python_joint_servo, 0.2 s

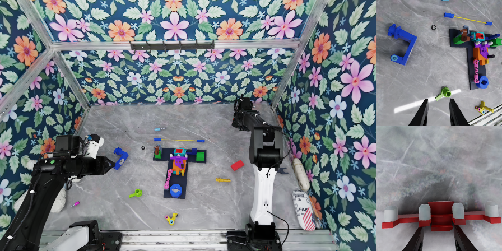R joints -2 134 103 -28 10 19, 563 -357 21, 47 -19 -86, -39 -92 -1, 39. L joints 6 59 52 -56 26 2, 245 256 178, 45 -39 -80, -14 -92 37, 27. Camera -119 -67 883, 62 1 -78, 0 -100 -1
right.servo_j([-0.041, 2.344, 1.796, -0.493, 0.178, 0.325])
right.gripper.move(0.039)
left.servo_j([0.105, 1.023, 0.911, -0.971, 0.455, 0.032])
left.gripper.move(0.027)

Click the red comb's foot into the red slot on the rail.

right.servo_j([-0.049, 2.358, 1.804, -0.486, 0.176, 0.300])
left.gripper.move(0.028)
